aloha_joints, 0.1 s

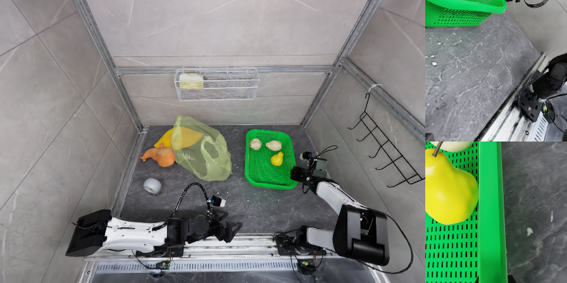R joints -13 73 32 -8 -10 6, 327 -351 84, 67 3 -74, -19 -96 -20, 16. L joints -83 53 13 20 -15 -44, 77 -1 144, 35 -87 -33, -63 -49 60, 93. Camera -123 76 883, 64 0 -77, -1 -100 0
[-1.444, 0.924, 0.221, 0.354, -0.258, -0.773, 0.99, -0.233, 1.278, 0.565, -0.141, -0.181, 0.109, 0.17]

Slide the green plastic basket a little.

[-1.444, 0.924, 0.221, 0.354, -0.258, -0.773, 1.00, -0.206, 1.262, 0.548, -0.126, -0.075, 0.215, 0.12]
